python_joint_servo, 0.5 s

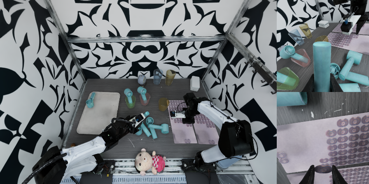R joints 9 87 60 -58 -2 -75, 265 -258 81, 5 5 -100, 99 -11 5, 27. L joints -50 59 22 22 -1 19, 234 42 183, 64 -72 -27, -76 -57 -31, 22. Camera -119 66 887, 62 -1 -78, -1 -100 0
right.servo_j([0.164, 1.523, 1.040, -1.020, -0.035, -1.312])
right.gripper.move(0.027)
left.servo_j([-0.868, 1.033, 0.389, 0.389, -0.020, 0.331])
left.gripper.move(0.022)

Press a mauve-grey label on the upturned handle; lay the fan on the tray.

right.servo_j([0.333, 1.520, 1.261, -1.259, -0.196, -0.890])
right.gripper.move(0.021)
left.gripper.move(0.011)
